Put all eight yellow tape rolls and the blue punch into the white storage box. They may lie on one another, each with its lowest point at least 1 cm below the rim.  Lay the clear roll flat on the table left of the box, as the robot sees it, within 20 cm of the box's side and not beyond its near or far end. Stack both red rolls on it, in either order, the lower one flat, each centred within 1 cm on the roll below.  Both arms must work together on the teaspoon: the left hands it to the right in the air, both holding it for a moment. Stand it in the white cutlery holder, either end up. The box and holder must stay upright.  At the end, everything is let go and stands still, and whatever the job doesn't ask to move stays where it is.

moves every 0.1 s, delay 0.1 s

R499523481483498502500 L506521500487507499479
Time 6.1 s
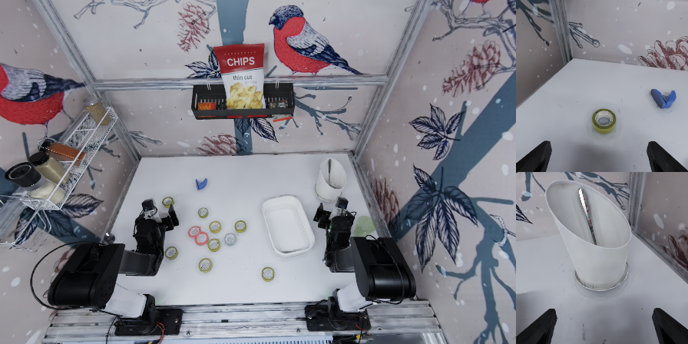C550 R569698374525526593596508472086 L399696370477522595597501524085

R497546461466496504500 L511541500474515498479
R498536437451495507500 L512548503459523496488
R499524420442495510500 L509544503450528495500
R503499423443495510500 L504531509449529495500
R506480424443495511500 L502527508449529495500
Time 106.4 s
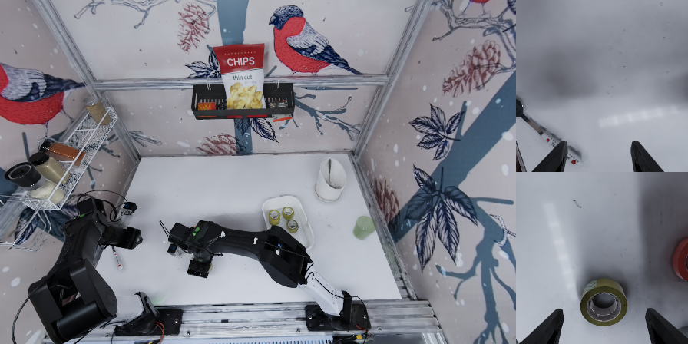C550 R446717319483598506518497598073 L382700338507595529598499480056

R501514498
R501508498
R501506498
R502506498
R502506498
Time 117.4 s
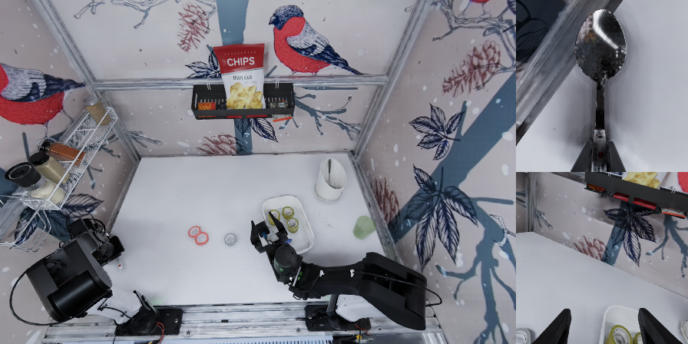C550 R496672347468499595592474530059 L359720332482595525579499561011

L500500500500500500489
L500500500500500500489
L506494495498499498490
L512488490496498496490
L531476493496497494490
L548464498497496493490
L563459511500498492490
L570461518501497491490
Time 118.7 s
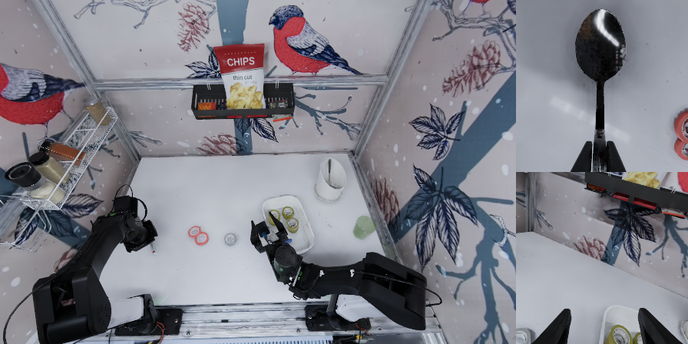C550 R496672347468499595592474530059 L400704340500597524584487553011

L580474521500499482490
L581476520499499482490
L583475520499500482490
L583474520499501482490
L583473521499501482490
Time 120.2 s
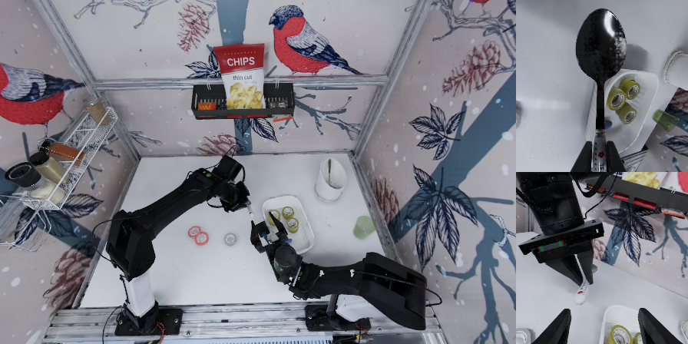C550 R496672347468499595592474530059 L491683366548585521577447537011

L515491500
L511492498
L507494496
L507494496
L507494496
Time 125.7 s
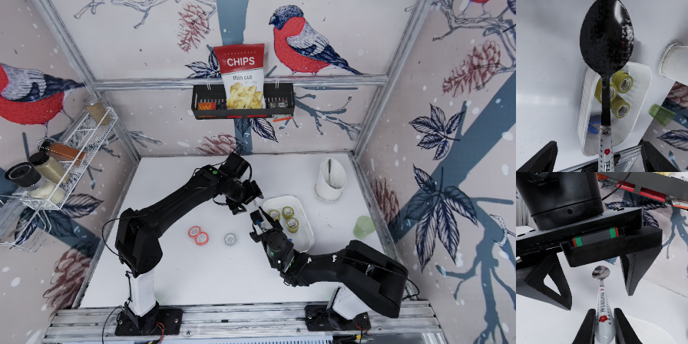C550 R493676357468505595590471532015 L492682363546587517580451533074

R549510499476497491490 L448522475512526531500
R564497502473500494490 L451533476512529535500
R567490503470502496490 L454542476511530537500
R560485505467500498490 L464541477510528532500
R557484504466500499490 L469537479510525527500
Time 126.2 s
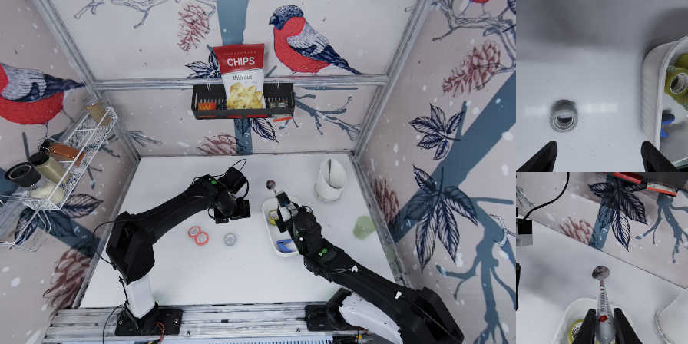C550 R516665362473521594592476532015 L477695354520597514598479504074

R558486505464500499490 L475531485509518518500
R557485504464501500490 L480524489507512510500
R556486506465501500490 L486513496506506504500
R556486506465501500490 L490507499505503502500
R558486508468501501490 L495499502505502500500
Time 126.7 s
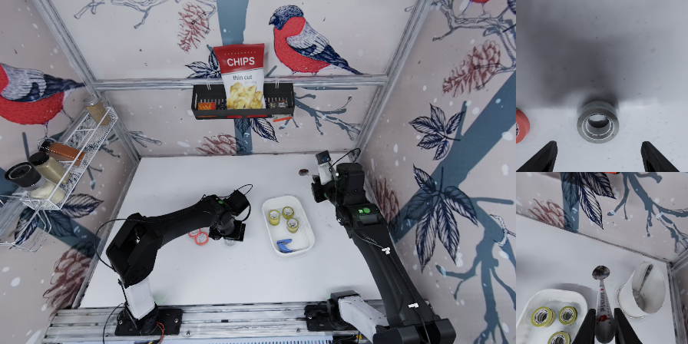C550 R548646375486551585596486524015 L468711345503599513599499484074

R560484510470501501490 L496494503504501500500
R559495513476502500490 L497492503504501500500
R558506516480502500490 L496491502504500500500
R538527510484502500490 L496491502504500500500
R522538507487501501490 L496491502503500500500
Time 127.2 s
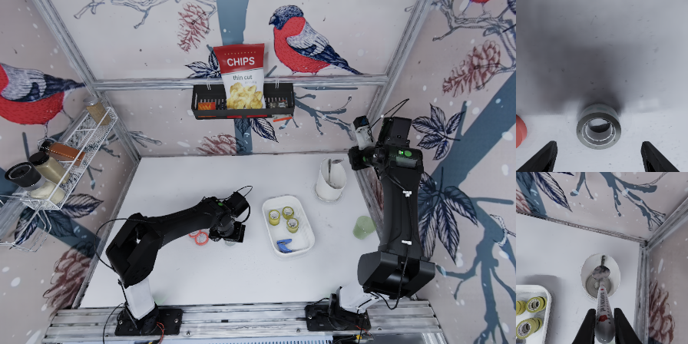C550 R577639388496568573598489516015 L468712345504599515599499484074

R503537498489500502490 L496493501
R496529496491499502490 L497496500
R497519497494499502490 L497500500
R497513498496499501490 L497501499
R497509499497499501490 L498501499
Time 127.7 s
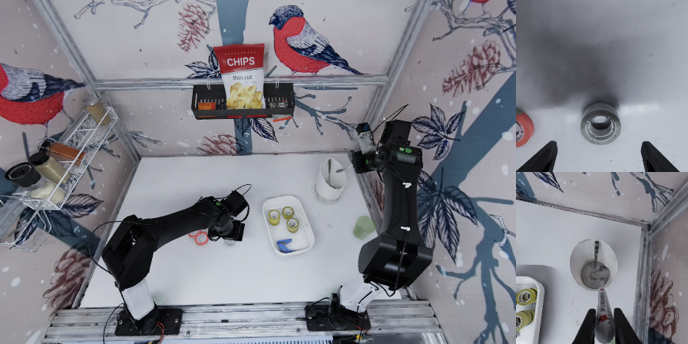C550 R578648387495574567598492517015 L468709346504598517599499483074

R497508499497499501490 L499501498
R497507498497499501490
R497507498497500501490
R497507498497500501490
R498507498
R499506498
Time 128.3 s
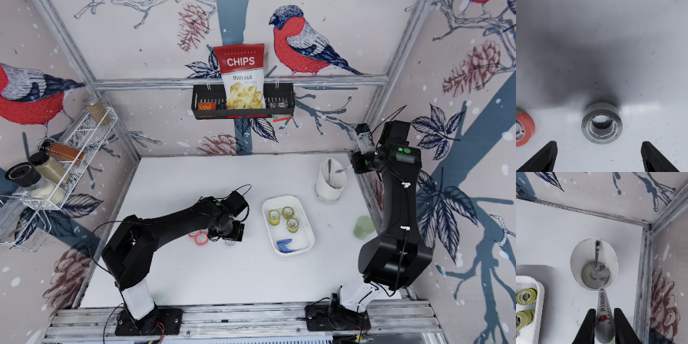C550 R578649387494574567598492518015 L468710346504598517599499483074

R500504498
R500502498
R500501498
hold
hold
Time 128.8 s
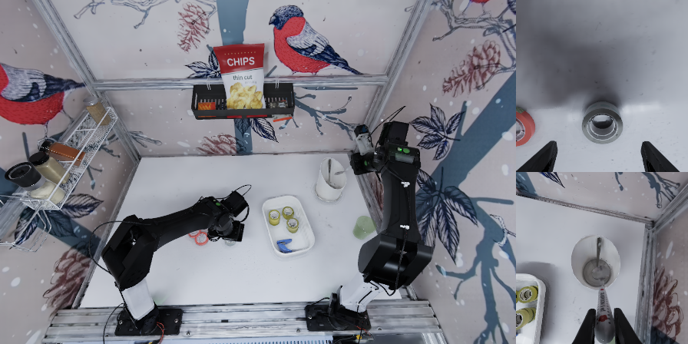C550 R578650387494575565598493518015 L468710345504598517599499483074

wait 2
R501509500497500500490 L503507503501500499500
R501519499494500500490 L507514505502500498500
R501536503485500501490 L507523505
R502549508478500502490 L506528506
R502551516477499502490 L504527503500500500500
R503545519479499501490 L502523502499500501500
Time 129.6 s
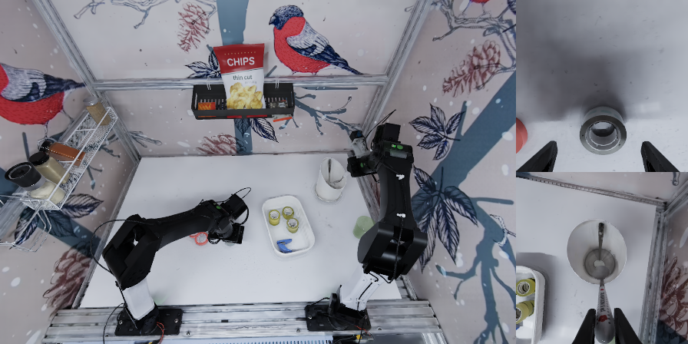C550 R578662389492585553598497518015 L467715345504598517599499483074

R503534518486499500490 L503515503
R502525517492499500490 L503510503
R501520510496499500490 L503509503
R501516507 L502509502
R501511503 L502509502
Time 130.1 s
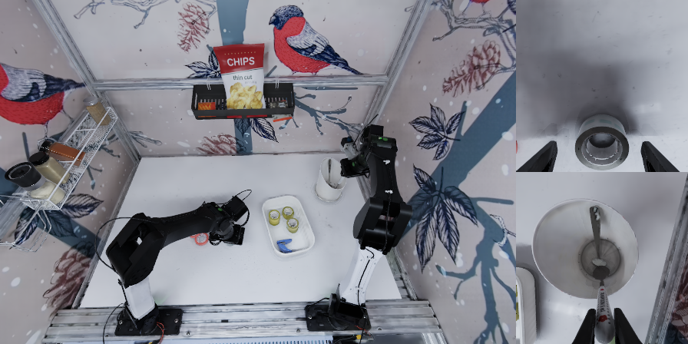C550 R579678396491592537598502519015 L468717346504598518599499483074

R500511500499499500490 L501509501
R500506499 L501508501
L501504501
R500498501
hold
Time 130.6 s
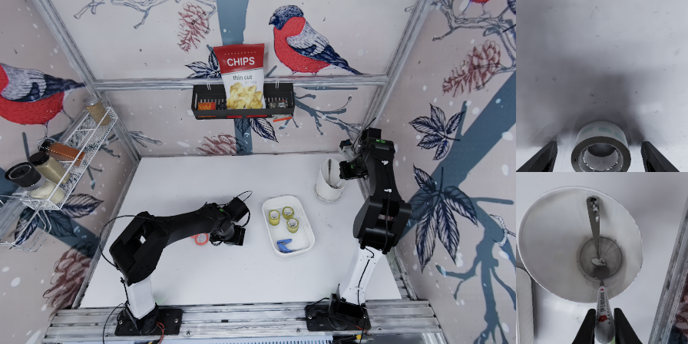C550 R579681395490593535598503519015 L468719346504598517599499483074

hold
hold
R500499501501500499518 L500500500500500500460
R500499500501500499518 L500500500500500500460
R500499500501500500515 L500500500500500500475
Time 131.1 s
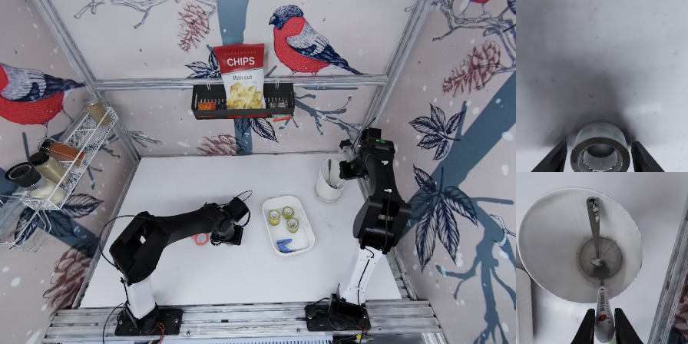C550 R579681396491593536598502520031 L468719346504598517599499483046

R500498499 L500500500500500500487
R500496499 L500500500500500500487
R500496499 L500500500500500500487
R499488498 L499491497499502501490
R499480498502501500500 L499483495498504502490
R491463493511501501500 L510478503498516502490
R483450488520502501500 L523473513500528500490
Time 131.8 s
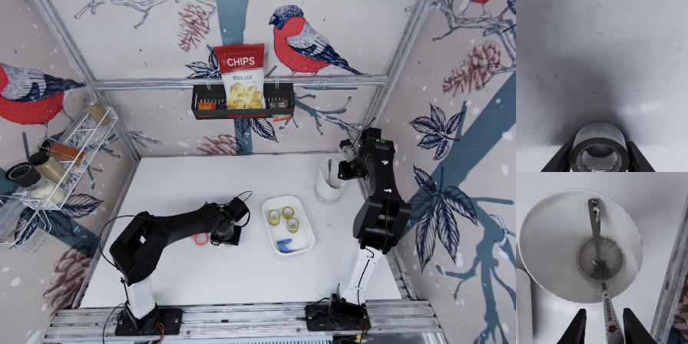C550 R579679396491592537598502520032 L467718345502599515598501480046

R474451479522502502500 L532479522501532498490
R470455480522503502500 L533492521501531498490
R476471488515502503500 L524507513499521499490
R483489493508502503500 L518515509499512499490
R493499501503502503500 L511512504499506499490
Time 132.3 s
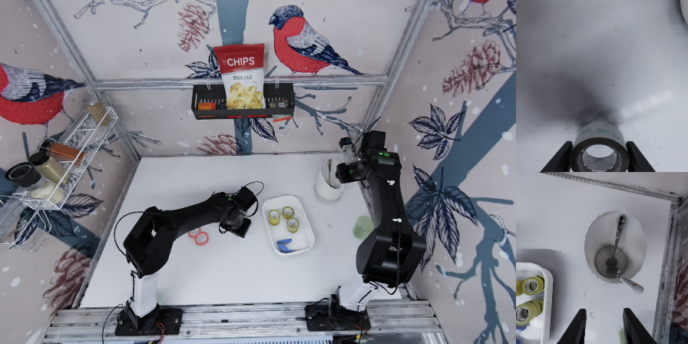C550 R569664385492582556598497520032 L476717353507599515588501453046

R497503503501502503500 L509507503500504498490
R498499504501502503500 L509499503501503497490
R499498504501501502500 L508498503500502497490
R498499504 L507498501500502497490
R498499504 L507498501500502497490
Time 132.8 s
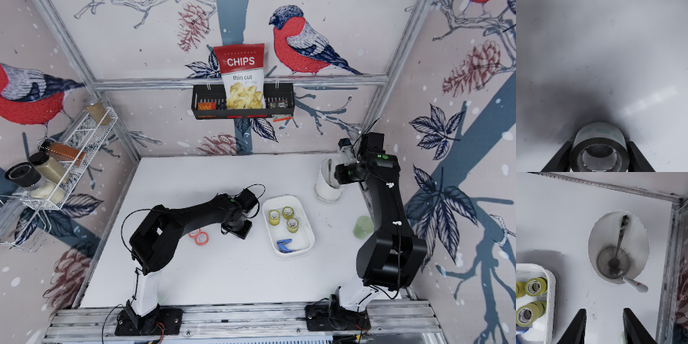C550 R569665385491582556598497519032 L477719354506599515588501452046

R498499504 L507498501500502497490
R499499503 L507498501500502498490
R499499503 L505498501
R500499503 L505498501
R500500502 L504498501
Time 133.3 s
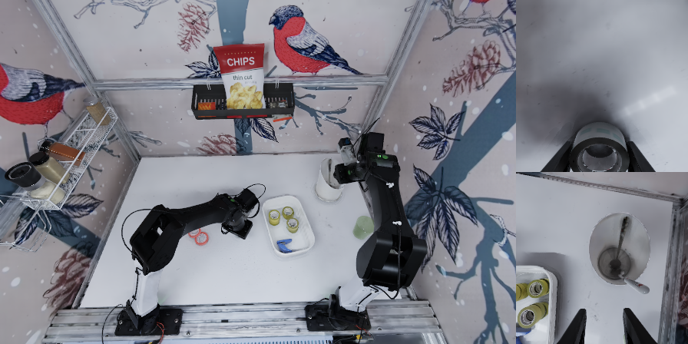C550 R568664385490582556598499518032 L478719354508599515587501451046

R500500502 L503498501
L502498500
L501498500
hold
hold
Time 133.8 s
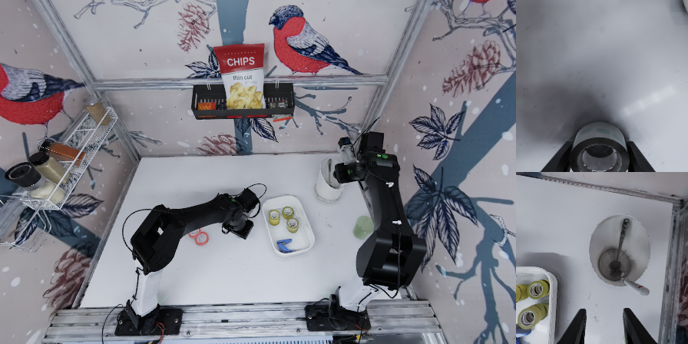C550 R568664386490582557598499518032 L478719354508599515587500450046

hold
hold
L500499500500500499538
L500499500500500499538
L499499500500500500526
hold
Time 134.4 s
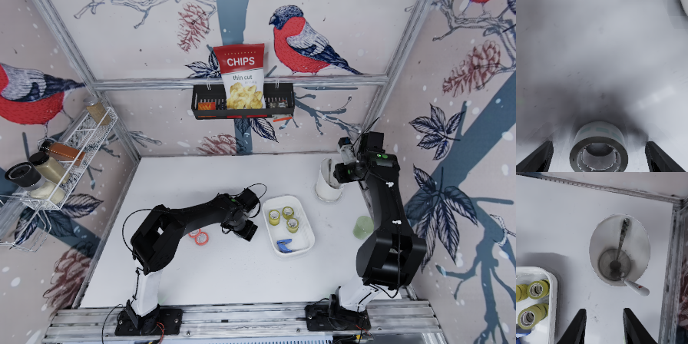C550 R568664386490582557598499518032 L479719354508599514587500450082

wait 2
L496492497498498501500
L493485494497497502500
L483472495496486501500
L473460495495476501500
L459460497495463499500
L448463501495454499500
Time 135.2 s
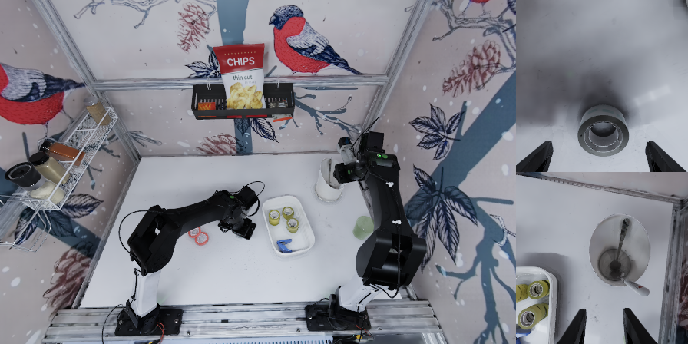C550 R568664386490582557598499518032 L476713353506599512591499460082

L441477500493449499500
L438490495491448500500
L438500490489449501500
L439502489489450501500
L440501492491456500500
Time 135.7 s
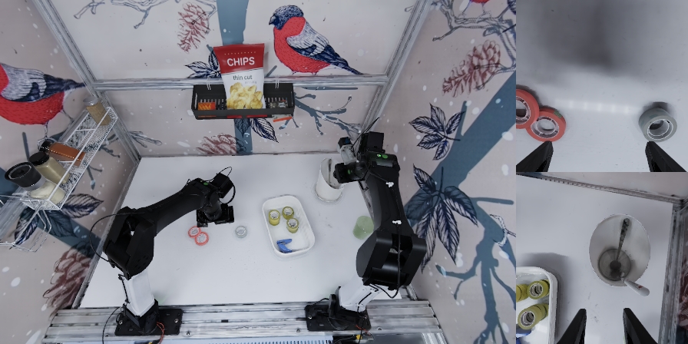C550 R568664386490582557598499518032 L455706356503600509598496519082

L441501493492461500500
L447503493494472500500
L454505492496481500500
L470507489497490501500
L482508490498495501500
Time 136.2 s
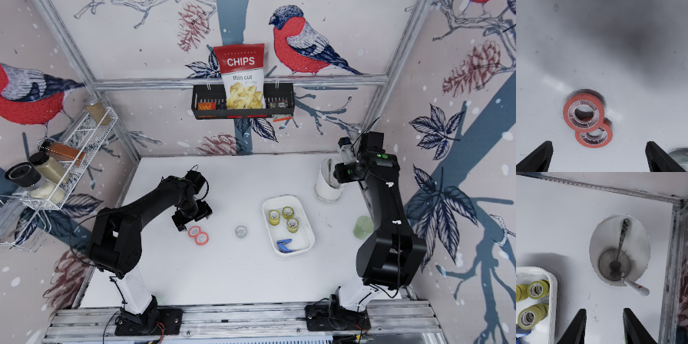C550 R568664386490582557598499518032 L433708356501600502582499558082

L492505493
L495502495
L497500495
L497499495
L496499494
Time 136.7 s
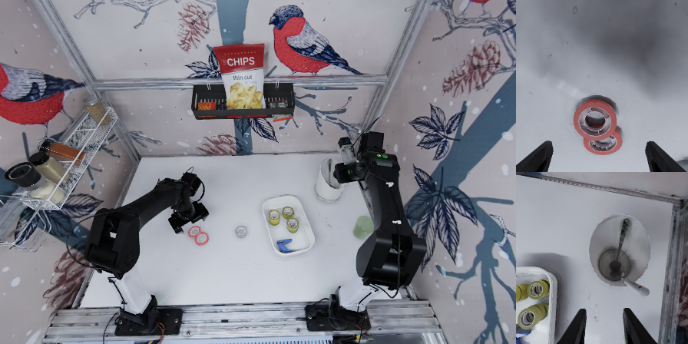C550 R568664386490582557598499518032 L432709356501600502581499558082

L496499494
L497499495
L497499497
L498500498
L498500498
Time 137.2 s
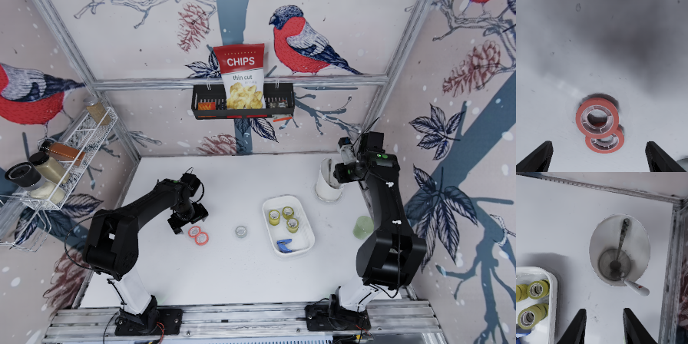C550 R568664386490582557598499518032 L432709355501600502581499558082

L498500498
L498500498
L498500498
L498500499
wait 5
L500508504501499500500
L501515507503499499500
L501523506
